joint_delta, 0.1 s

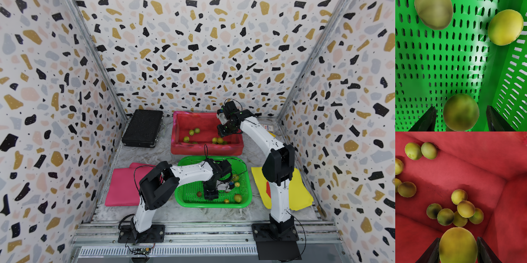R joints 24 122 117 -58 -1 4, 471 -95 172, 38 17 -91, 38 -93 -2, 40. L joints -59 114 80 -57 6 27, 170 -14 41, -9 -5 -99, -99 -7 10, 60. Camera -121 69 891, 64 -2 -77, -1 -100 2

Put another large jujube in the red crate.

R506508502518501467516 L497502479521487496496
